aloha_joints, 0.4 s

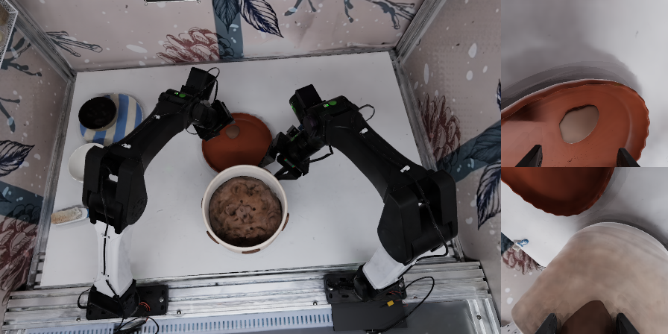R joints 21 105 83 -65 -42 48, 284 -75 144, -21 65 -73, -51 -71 -49, 44. L joints -24 133 108 -43 16 -53, 469 40 52, 22 -40 -89, 38 -81 45, 58. Camera 27 -23 840, 36 -1 -93, -6 -100 -1
[-0.415, 2.313, 1.893, -0.745, 0.275, -0.928, 0.63, 0.360, 1.834, 1.448, -1.141, -0.736, 0.836, 0.48]

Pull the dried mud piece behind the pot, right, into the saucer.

[-0.406, 2.232, 1.993, -0.983, 0.315, -0.993, 0.71, 0.320, 1.897, 1.518, -1.222, -0.769, 0.762, 0.32]
